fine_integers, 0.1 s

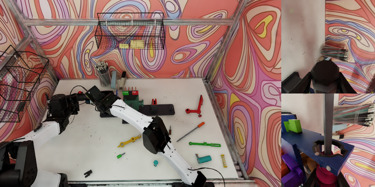R 450 115 162, 80 0 -60, 60 2 80, 31. L 435 310 164, 91 1 -42, 42 1 91, 45. Camera -129 -56 880, 64 0 -77, -1 -100 0
44980,11546,16181,16492,16813,8236,3070,43530,30964,16414,15062,15335,9746,4519

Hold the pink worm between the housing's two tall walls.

44966,11552,16182,16482,16799,8232,1828,43624,30299,16406,14981,15363,9724,3098
